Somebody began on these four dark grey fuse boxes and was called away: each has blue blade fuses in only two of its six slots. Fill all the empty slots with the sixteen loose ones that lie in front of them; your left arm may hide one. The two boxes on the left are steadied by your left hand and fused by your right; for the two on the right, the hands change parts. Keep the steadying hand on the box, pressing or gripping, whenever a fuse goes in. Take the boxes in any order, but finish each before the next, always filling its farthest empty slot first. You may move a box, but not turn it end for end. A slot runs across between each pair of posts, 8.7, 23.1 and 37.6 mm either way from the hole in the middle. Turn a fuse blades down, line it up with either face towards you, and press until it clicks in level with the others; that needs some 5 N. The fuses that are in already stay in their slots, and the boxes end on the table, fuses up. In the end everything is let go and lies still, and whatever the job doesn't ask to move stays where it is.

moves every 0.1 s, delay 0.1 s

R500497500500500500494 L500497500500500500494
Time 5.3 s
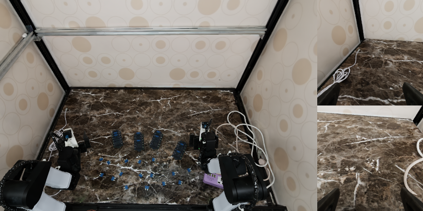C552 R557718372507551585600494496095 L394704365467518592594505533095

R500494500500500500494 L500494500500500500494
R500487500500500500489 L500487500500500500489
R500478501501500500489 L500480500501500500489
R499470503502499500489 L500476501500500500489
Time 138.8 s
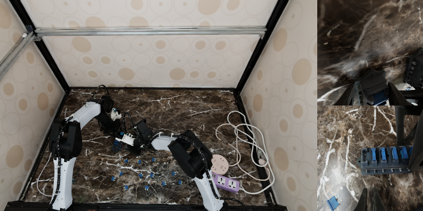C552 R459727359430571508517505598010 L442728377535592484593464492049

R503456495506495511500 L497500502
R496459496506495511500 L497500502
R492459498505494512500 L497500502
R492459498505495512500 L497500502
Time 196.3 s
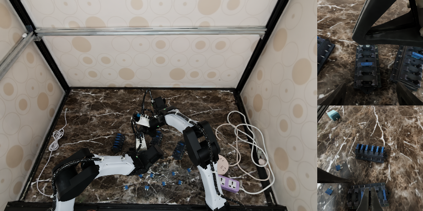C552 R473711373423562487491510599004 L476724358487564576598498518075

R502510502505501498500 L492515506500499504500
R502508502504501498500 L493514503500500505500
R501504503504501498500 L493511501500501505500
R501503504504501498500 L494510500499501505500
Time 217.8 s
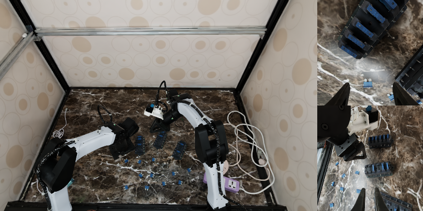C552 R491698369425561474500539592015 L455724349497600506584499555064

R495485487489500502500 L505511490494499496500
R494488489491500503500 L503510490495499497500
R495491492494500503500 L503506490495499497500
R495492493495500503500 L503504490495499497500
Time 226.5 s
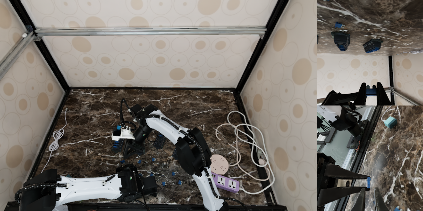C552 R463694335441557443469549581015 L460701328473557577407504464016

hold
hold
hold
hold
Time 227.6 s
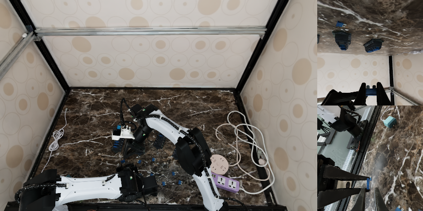C552 R463695335441557443471551581015 L460701328473557578407505464016

R491512486502498499500
R496511491
R498508496503500500500
R500504497503499500500
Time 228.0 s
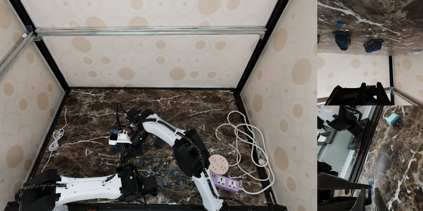C552 R460698331442557441470552580015 L460701328473557577407505464016

R500502496503499500500
R501501496503499499500
R501501496503499499500
R501501496503499499500
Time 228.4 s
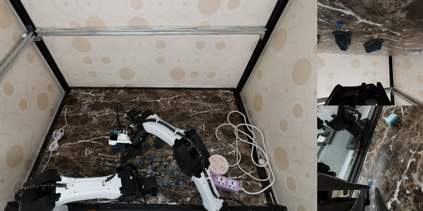C552 R460698332442557442470552580015 L460701328473557577407505464016

R501501496503499499500
R502500496
R502500496
R502500496
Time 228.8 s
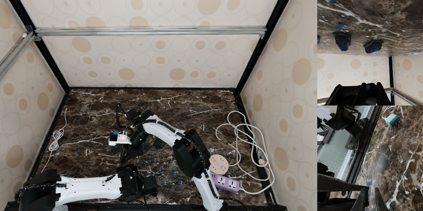C552 R460699331442558443470550581015 L460701328473558577407504464016

R502500497
R502500498
hold
hold
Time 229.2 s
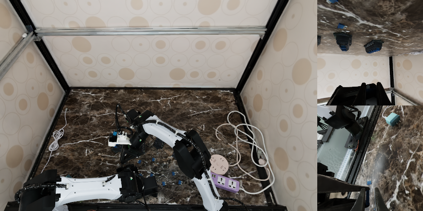C552 R460699331442559443469549582015 L461701327474558577407504465016

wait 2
R501500499499500500494
R501500499499500500494
R501500500499500500493
R500500501499500500494
R500500501500500500495
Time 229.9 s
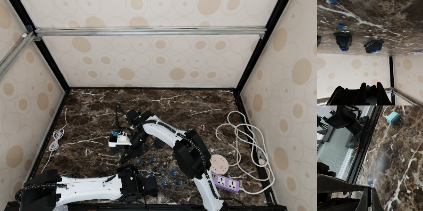C552 R460698330443559443470550581005 L461701327474558577406504465016

hold
hold
hold
R499500501500500500504
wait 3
L499499500501500500540
L499499500501500500540
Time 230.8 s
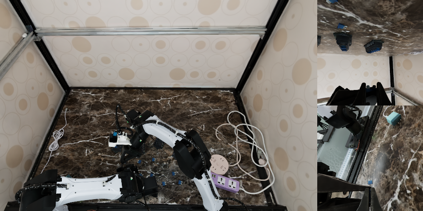C552 R460698330443559443470550581004 L461701328474557578406504465023

R499500502 L499500499500500499540
R497500503 L499502498499500499522
R497501503 L500502498498500499514
R497501504 L500503498
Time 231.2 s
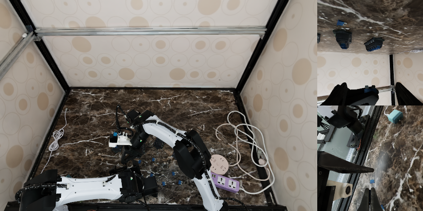C552 R461698329444559442470551581004 L461700328473556579406504465074

R497501504 L500503498
R497501504 L500503498
R497501503 L500503498
R497500503 L501503495
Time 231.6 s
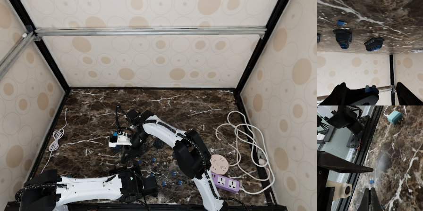C552 R461698330443559442470550581004 L461700328473556579406504465075

R498499503 L502504493
R499498507501501501500 L504505489499498497500
R501499510501501501500 L505506487500496495500
R507508525506505503500 L507509490503490485500
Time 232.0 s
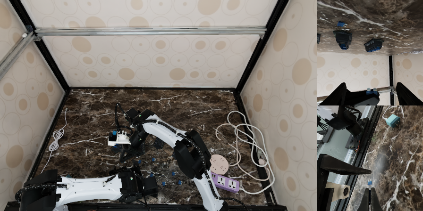C552 R460697331442559444469548582004 L461701327473557578407506464075

R513515540512508505500 L509511496506484475500
R522526561520513508500 L511514505510475462500
R527529574527515509500 L513517511513469451500
R525524579533516511500 L514520514514464444500
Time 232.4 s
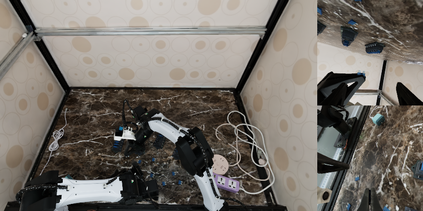C552 R464704343436561454476541588004 L463702326476557579417531453075

R521516581537516513500 L513521517514461440500
R514508566533513511500 L516520518515460436500
R508503553529510509500 L518520518515460435500
R502497533521506507500 L519520519514460434500
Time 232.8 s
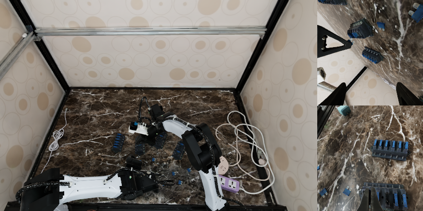C552 R473715362426565481490517598004 L464706331479558579466571439075

R499495518515503505500 L520519519514460433500
R499495507510502504500 L520519520514460432500
R499495503507501503500 L520518520514460432500
R500495501505501502500 L520518520513460431500
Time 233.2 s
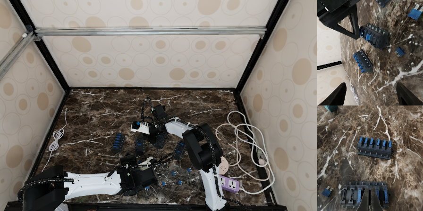C552 R474718368423564491492505600004 L466711336482558580535579450075

R500492501505501502500 L521516520513461430500
R500492500504501502500 L520515520512463432500
R501492499503501502500 L520515520511465434500
R500491500503501502500 L518514520509471445500
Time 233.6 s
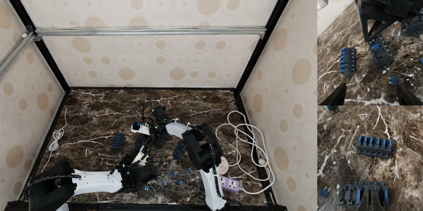C552 R474719368423563492493504600004 L469716342487557581588545483075

R500490500503501502500 L516514518508478455500
R500490500503501501500 L513515517505486469500
R500490500503500501500 L510516516504492480500
R500491501503500501500 L508516516502496488500
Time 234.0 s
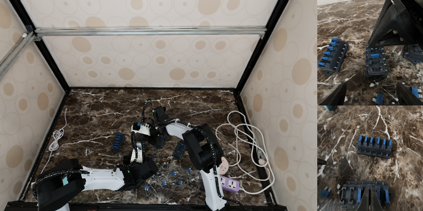C552 R474718367423563493493503600004 L471720347490555583599509505075

R499495500 L507517516501498492500
L507518516501500494500
R500502499 L507518516501501495500
R500502499 L507517514501501496500
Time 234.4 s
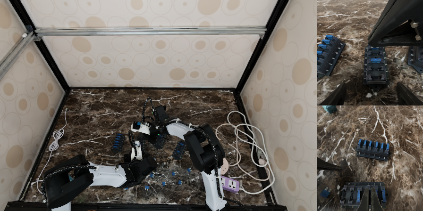C552 R474716368422562495493500600004 L471724351490555583599503510075

R500502500 L507515513501502497500
R500502500 L507512510501502498500
L508509509501502498500
L508506506501502498500
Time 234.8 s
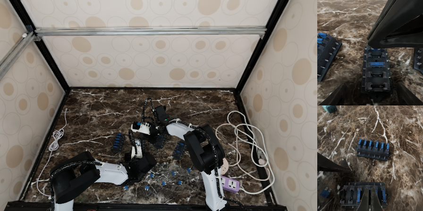C552 R474716368422562495493500600004 L471728354490555583599502510075

L508504505501502498500
L508503504501502498500
L507503504501502498500
L507503504
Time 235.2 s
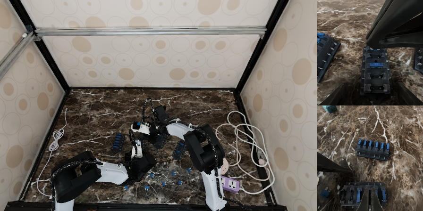C552 R474716368422562495493500600004 L471729355491555583600502509075

L507503504
L506503503
L505501502
L504499502
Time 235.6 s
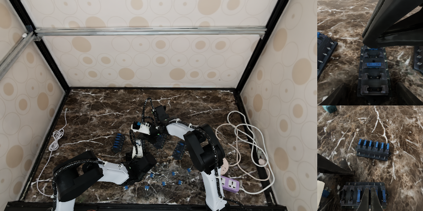C552 R474716368422562495493500600004 L472730355492555583600502508075

L503498501
L502498501
hold
hold
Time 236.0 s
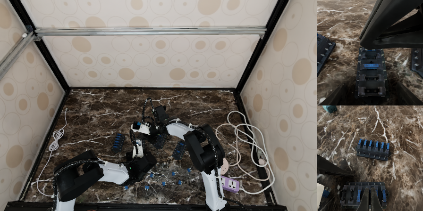C552 R474716368422562495493500600004 L473729356493555583600500508075

hold
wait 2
L499501499500500500494
R500501500 L499501499500500500494
R500502500 L499500499500500500489
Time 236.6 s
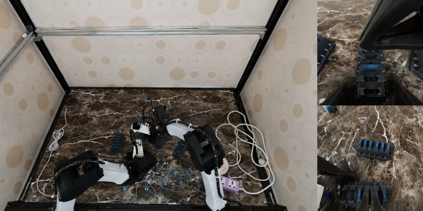C552 R474716368422563494493501600004 L473729356493555583600500508072

R500502501 L499500499500500500489
R500503501 L499500500500500500489
R500503501 L499501500500499500489
L499500500500500500489
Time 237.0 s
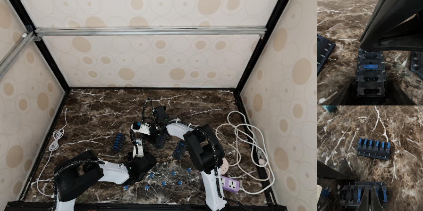C552 R474717368422563494493501600004 L473729356493555583600500508056

R500500501500500500500 L499501499500500500489
L499501499500500500489
L499501499500500500489
L499500500500500500489
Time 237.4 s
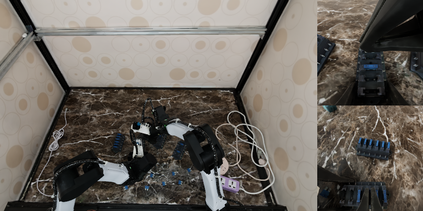C552 R474717368422563494493501600004 L473729356493555583600500508047

L499500500500500500494
L499500499500500500494
R501506499498500499500 L499500499500500500494
R501511499 L499501500500500500504
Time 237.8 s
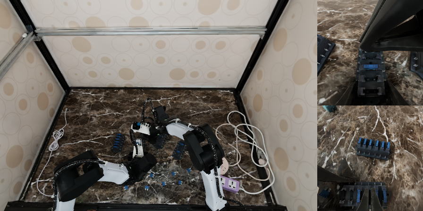C552 R474717368422563494493501600004 L473729356493555583600500508046

R502515498496500498500
R502516497496500498500
R504517496496501497500
R506517494496502495500
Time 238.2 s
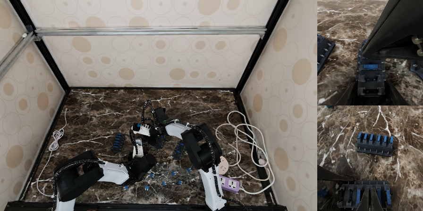C552 R474721367423564492493504600004 L473729356494555584600500508046

R508518494495502494500
R511521494495503493500
R506511497497501497500
R501502499500500500500
R500503498
R500503498
R501503499
R501503499
R501503499
R501503499
R501503499
R502503499
R502503499
R501503498
R501503498
R501503498
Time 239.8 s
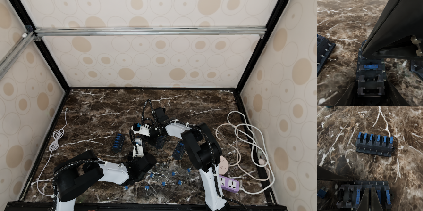C552 R474721368423563492493504600004 L473729356494554584600500508046

R502503499
R502503498
R517534484490503488500 L500499500500499500500
R533566470482505477500 L500498501
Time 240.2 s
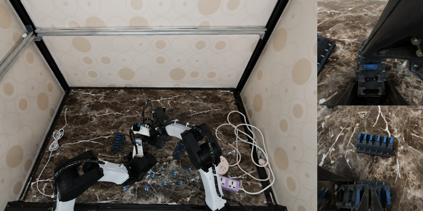C552 R473721368423563492493503600004 L473729356493555584600500508046

R546583466479507469500 L492519490493502506500
R559600461477509460500 L485540478484505512500
R569610445471508454500 L483544475482505513500
R578618429465507449500 L481546473481505513500
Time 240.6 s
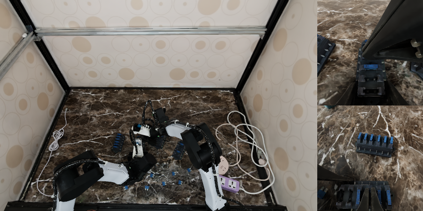C552 R474722367422563492493503600004 L473729356494554584600500508047

R575613437468507451500 L481546473482505513500
R500500500500500500500 L500500500500500500500
R500500500500500500500
R500502499 L500502499
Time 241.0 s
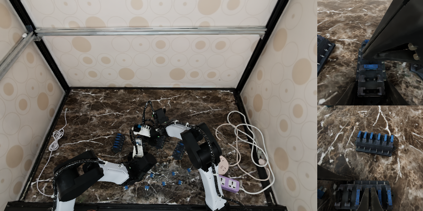C552 R474722367422562493493503600004 L473729356494554584600500508047

R502504499 L499503498
R503504499 L499503498
R503504499 L499503498
R503504499 L499503498
R502504499 L499503498
R502504499 L499503498
R502504499499501498514 L499503498
R503504499499501498506 L499503498
R503504499 L499503498
R503504501 L500503498
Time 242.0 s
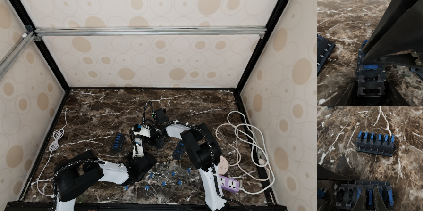C552 R474722367422562492493503600011 L473729356494554584600500508047

R502504499 L500503498
R502504499 L500502499
R501502500 L500502499
R500500500 L500502499
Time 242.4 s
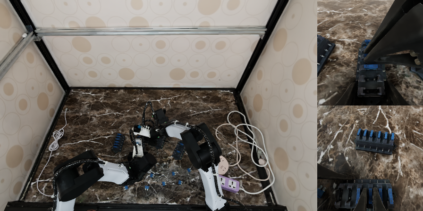C552 R474723367423564493494503600010 L473729356494554584600500508047

R500498500 L500502499
R500493501501500501500 L500502499
R499487502502500501500 L500502499
R503481504504500502500 L500502499
R508474506505500503500 L500502499
R520470510506500504500
R532466514507499505500
R540464517508499506500
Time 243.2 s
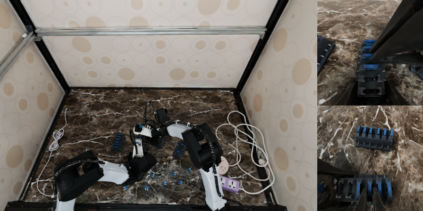C552 R478723368424565493495504600010 L473729356494554584600500508047

R541461519509497507500
R529459515510496509500
R517459509509494510500
R501458507510493510500
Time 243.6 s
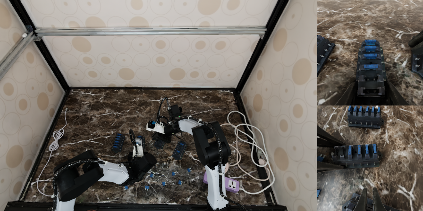C552 R494724373426567496499505600010 L473729356494554584600500508047

R493458506510493510500
R490459507510494511500
R489459508510495511500
R488459508509496511500
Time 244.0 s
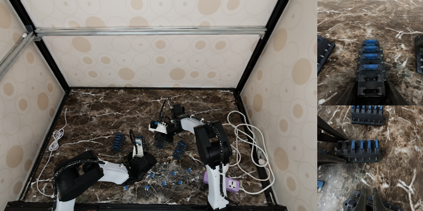C552 R496723372427568494497505600010 L473729356494554584600500508047

R488459509509496511500
R489463508509497510500
R492473505506498508500
R495487501503498505500
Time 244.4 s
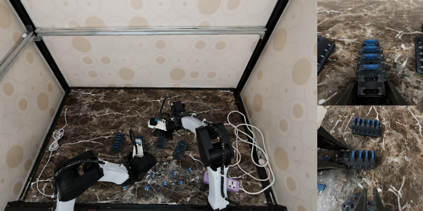C552 R494715374423563497494498600010 L473729356494554584600500508047

R497498501
R499503501
R500504501
R500505501
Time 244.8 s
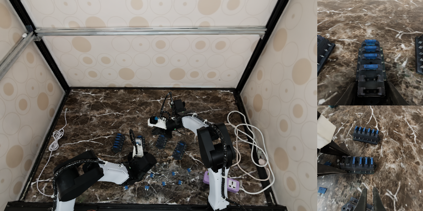C552 R493712374420560497493496600010 L473729356494554584600500508047

R500505501
R501505500
R501505500
R501505500
R501505500
R501505500
R501505500
R501503500
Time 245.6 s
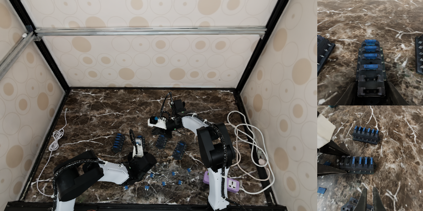C552 R493712374420560497493496600010 L473729356494554584600500508047

R500502500
hold
hold
R500501500500501500506 L500501500500500500519
R500501500500501500506 L500501500500500500519
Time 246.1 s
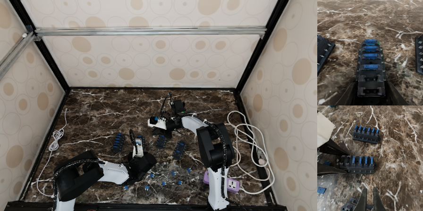C552 R493713374420560497493496600011 L473729356494555584600500508049

L501500500500500500513
R501502499 L503495503
R501502498 L504495503
R501502498 L504495503
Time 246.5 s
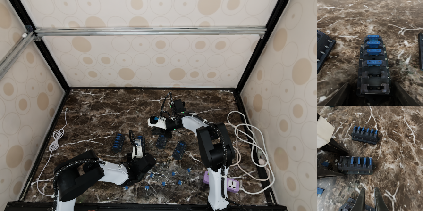C552 R492713375420560498493494600015 L472731355493556583600500508064

R501502497 L504493501
R501501497498500499500 L504490499
R500498496496501500500 L503486495
R498496495494501501500 L502481491
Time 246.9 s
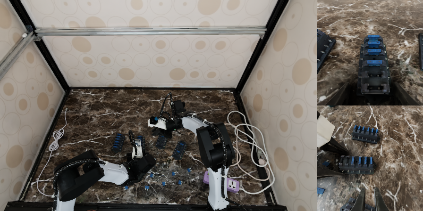C552 R493713374420560497493496600015 L472731355493556583600499509064

R497492493490502502500 L503476486
R495490491488502503500 L504471484
R494486490486502504500 L503469482499504503500
R492482491486502505500 L502467481497508505500
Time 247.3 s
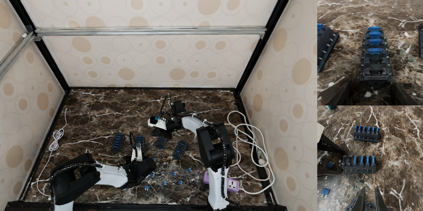C552 R493714373420560495497504600015 L471730349492560580600505506064

R490480491486502506500 L499468475489517510500
R489479490485501506500 L499470469482524515500
R489479488485501506500 L498472463476533518500
R489479488485501506500 L498474458472538519500
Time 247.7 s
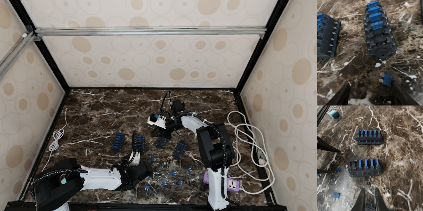C552 R492711371419558491500517599015 L466729338492575566597522487064

R489480487484501506500 L500475456469542515500
R489479487484501506500 L501475456467544512500
R489478488485501506500 L503476459468543506500
R489478489485501506500 L503476463470541501500
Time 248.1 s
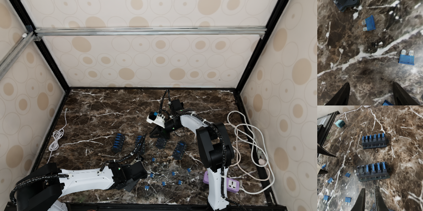C552 R490709368418555485503530595015 L460728320493594532578526442064

R489478488484501506500 L507479473477533496500
R489477489484501506500 L512481483484527492500
R489478488484501505500 L518485498495518489500
R490479488484501505500 L522488510502511488500
